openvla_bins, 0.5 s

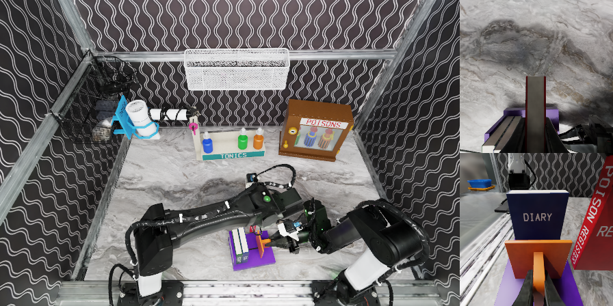R 129 299 808, -97 25 4, -17 -77 62, 10. L 75 186 774, -6 16 98, 99 -12 8, 20. Camera 888, -1 -62 -78

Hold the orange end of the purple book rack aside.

128 128 128 128 128 128 0 136 163 102 129 128 127 21
